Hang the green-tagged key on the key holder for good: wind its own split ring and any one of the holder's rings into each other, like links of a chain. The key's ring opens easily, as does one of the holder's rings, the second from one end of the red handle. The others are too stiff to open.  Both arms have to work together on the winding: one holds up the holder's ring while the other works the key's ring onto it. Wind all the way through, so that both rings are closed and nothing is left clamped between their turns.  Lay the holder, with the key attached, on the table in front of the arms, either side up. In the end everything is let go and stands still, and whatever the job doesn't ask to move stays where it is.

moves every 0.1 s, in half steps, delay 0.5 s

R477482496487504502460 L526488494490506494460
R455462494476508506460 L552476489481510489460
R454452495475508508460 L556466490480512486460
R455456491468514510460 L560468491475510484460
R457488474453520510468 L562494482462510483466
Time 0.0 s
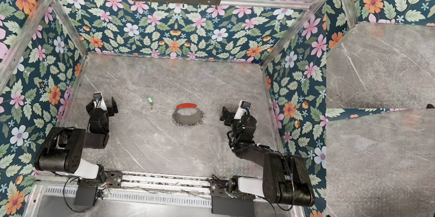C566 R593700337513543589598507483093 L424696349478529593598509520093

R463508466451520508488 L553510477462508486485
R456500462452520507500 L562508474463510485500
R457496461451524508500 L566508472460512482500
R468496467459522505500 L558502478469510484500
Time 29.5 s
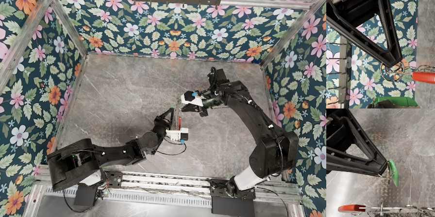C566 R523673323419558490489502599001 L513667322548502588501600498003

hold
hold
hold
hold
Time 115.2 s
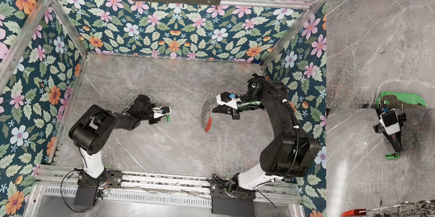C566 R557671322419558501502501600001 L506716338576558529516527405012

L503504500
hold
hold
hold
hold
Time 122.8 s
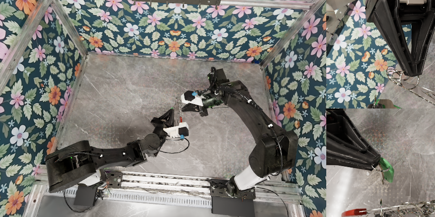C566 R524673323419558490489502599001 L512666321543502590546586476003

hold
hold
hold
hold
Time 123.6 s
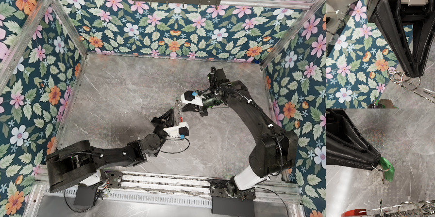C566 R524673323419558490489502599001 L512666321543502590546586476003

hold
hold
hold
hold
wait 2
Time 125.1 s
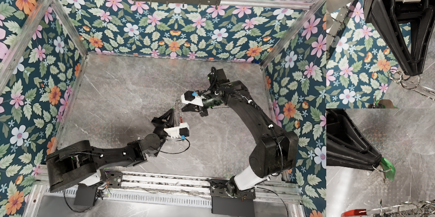C566 R524673323419558490489502599001 L512666321543502590537591480003

L495506506518504534500
L493506505512502523500
L492506504505500512500
L492506504503500505500
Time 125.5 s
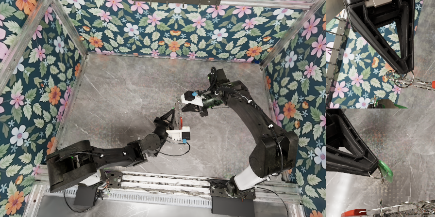C566 R524673323419558490489502599001 L514666320546502589516598490003

L492506504
L492506504
L490508502
L492508501
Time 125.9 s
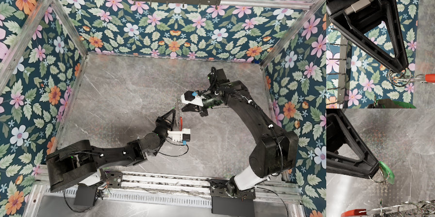C566 R524673323419558490489502599001 L514666320548502588502600497003

L496508499
hold
hold
hold
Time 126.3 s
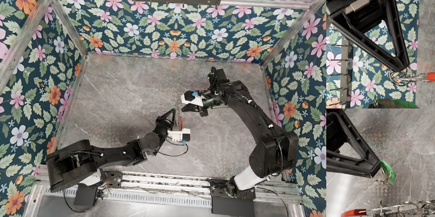C566 R524673323419558490489502599001 L514666321548501588501600498003

hold
hold
L474508491488508505500
L446514480474516509500
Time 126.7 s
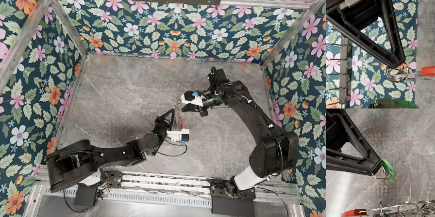C566 R524673323419558490489502599001 L513666321548502588501600498003

L424516472464522511500
L425518465457528511500
L438544458452532517500
L446574452445534524500
L453588444443536527500
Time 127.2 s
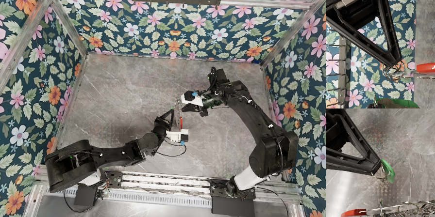C566 R524673323419558490489502599001 L510668320550507587498600494003

L457588440441538526500
L458584433442538525500
L461576425442538522500
L464564419445538519500
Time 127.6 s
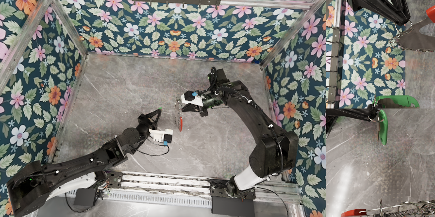C566 R524673323419558490489502599001 L497664318558518579497598480003

L466552419447538516500
L471544423450538515500
L473542424451540514500
L480544431451540514500
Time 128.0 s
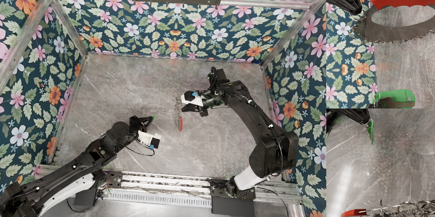C566 R524673323419558490489502599001 L488675312565543563483589458003

L485544437450540513500
L496542446451540511500
L499540455453540510500
L504536461454538508500
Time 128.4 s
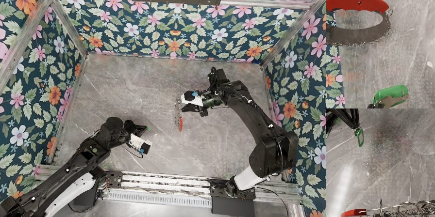C566 R524673323419558490489502599001 L482683305568560542470575441003

L504532467456538505500
L507532477456536505500
L507534480455534507500
L515528489466526503500
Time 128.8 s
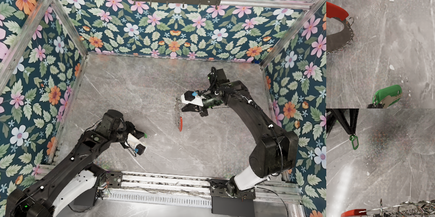C566 R524673323419558490489502599001 L480694300566574512453553429003

L521524494479518498500
L527516502488510495500
L532518512493506496500
L531524516493504499500
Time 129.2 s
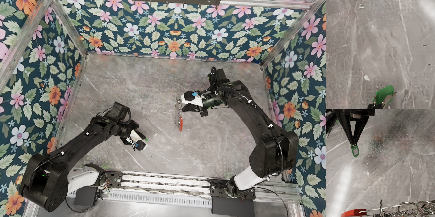C566 R524673323419558490489502599001 L481702300562578489441537428003

L530522517493504499500
L522514511492502501500
L517512504493500502500
L516508500494500500500
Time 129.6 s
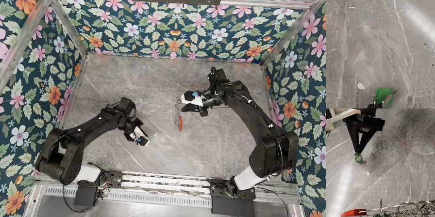C566 R524673323419558490489502599001 L484708303562576481437533429003

L514508499493500502500
L510508498490500502500
L508508496490500502500
L508506496492502504500
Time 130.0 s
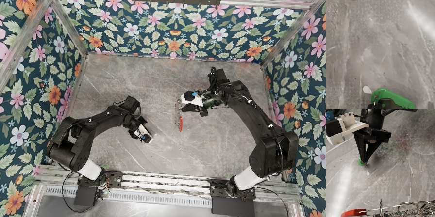C566 R524673323419558490489502599001 L487712307562576480437533430003

L508504494492502504500
L508504494492502504500
L506504492492500504500
L505500491492500504500
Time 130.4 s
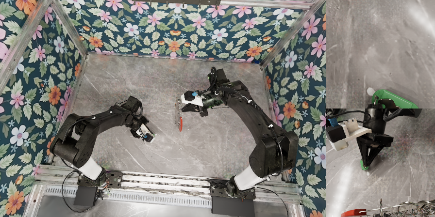C566 R524673323419558490489502599001 L489715309562576480437534430003

L503498490490500502500
L503496487490502502500
L502496486489502504500
L502496486489502504500
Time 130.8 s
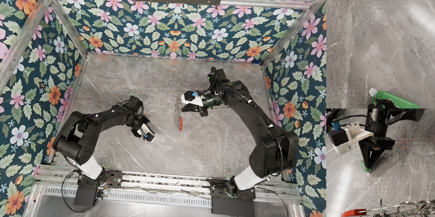C566 R524673323419558490489502599001 L490716310563576481437534430003

L502496486490502502500
L499500483490500502500
L496500486493500502500
L498500490
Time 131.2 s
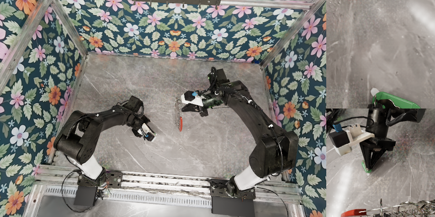C566 R524673323419558490489502599001 L490717310563575481437535430003

L500500494
hold
hold
hold
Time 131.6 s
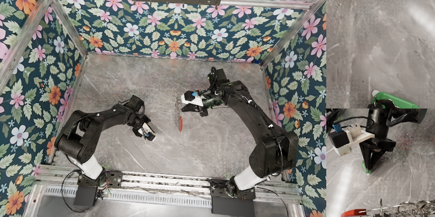C566 R524673323419558490489502599001 L491716309562576479437532430003

hold
L501498498500500500514
L501498498500500500505
hold
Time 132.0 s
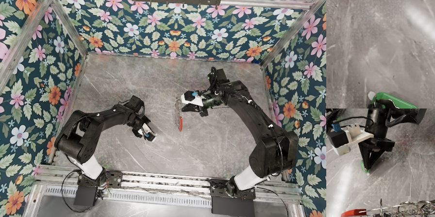C566 R524673323419558490489502599001 L490716309561576478436531429003

hold
hold
hold
hold
L500496500506498505500
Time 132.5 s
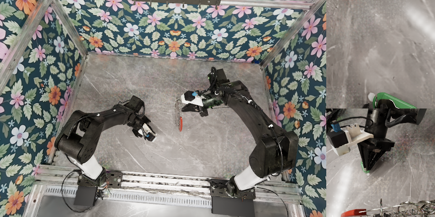C566 R524673323419558490489502599001 L491716308561576478436531429006

L500494497509494511500
L498494499511496509500
L496496505511496509500
L494500510509496505500
L494502510508496506500
L494502510507498504500
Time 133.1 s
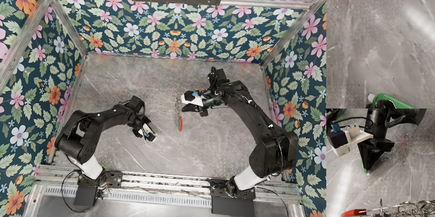C566 R524673323419558490489502599001 L491716307561576477436530429005

L494500510507498504500
L495500509507498504500
L498498506506498502500
L499498504
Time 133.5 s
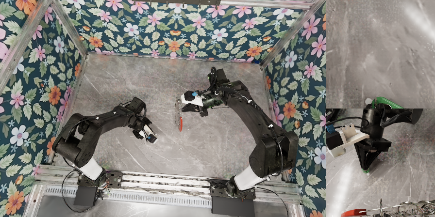C566 R524673323419558490489502599001 L491716307559578479436529429005

hold
hold
hold
hold
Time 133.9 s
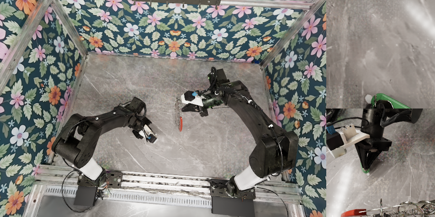C566 R524673323419558490489502599001 L490716308558579482436530429005

L501502498502500501500
L503502497503500503500
L504502495505498504500
L504502498506496505500
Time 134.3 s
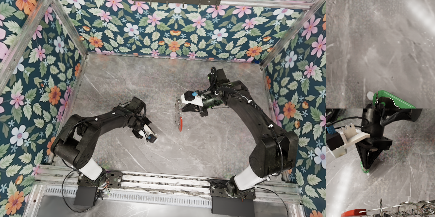C566 R524673323419558490489502599001 L490716308558580483437530429005

L503500500506496505500
L502500504
L500500506
L499500504
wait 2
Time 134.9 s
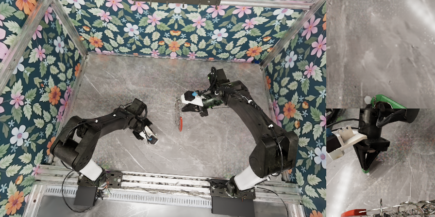C566 R524673323419558490489502599001 L491716307556582484436530429005

hold
hold
hold
hold
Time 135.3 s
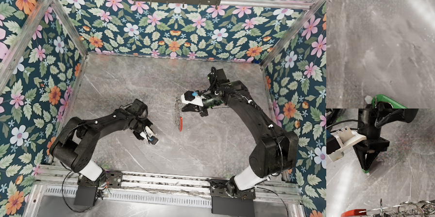C566 R524673323419558490489502599001 L491716307555582486436530429005

hold
hold
L500500500498500499495
L500500500500500500495
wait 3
L500500500498500499505
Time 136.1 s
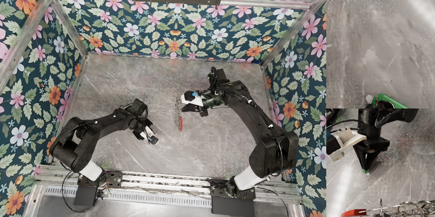C566 R524673323419558490489502599001 L491716307555582486437531429002

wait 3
L497464497508496496500
L491428498518490491500
L487402497527484489500
L486400501529482491500
L489424501528478492500
L492444501526474494500
L493456502528472492500
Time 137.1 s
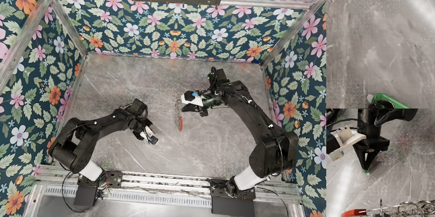C566 R524673323419558490489502599001 L491712307557581490438535430002

L497450516535470490500
L501446527540468487500
L504446532543468484500
L504446535544466482500
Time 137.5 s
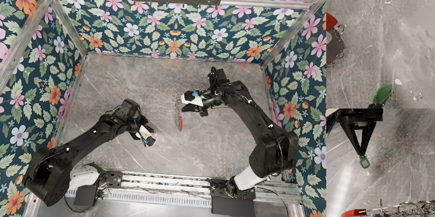C566 R524673323419558490489502599001 L490696306564576509447552433002

L505444538545466481500
L505440541548464480500
L505436544549464479500
L507432545549462476500
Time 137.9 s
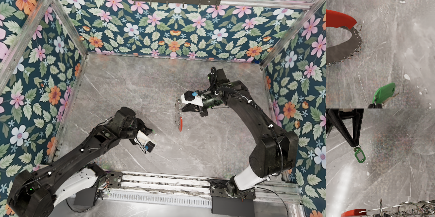C566 R524673323419558490489502599001 L489689305566570529457566438002

L507426548550462475500
L514420554552462473500
L523414559553462472500
L535416564553460472500
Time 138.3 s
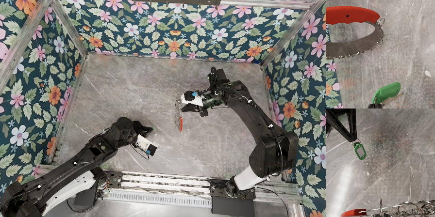C566 R524673323419558490489502599001 L490684306566558549468580449002

L542420565554460470500
L548424561551464470500
L547424556547466469500
L533422544539472470500
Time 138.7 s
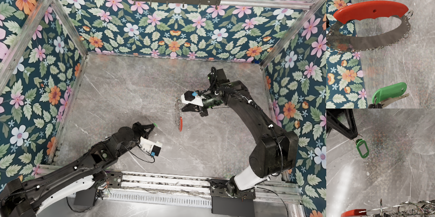C566 R524673323419558490489502599001 L493678309563541566479591463002

L531416537534478469500
L530412533530482471500
L532426527525484474500
L529442522521486478500
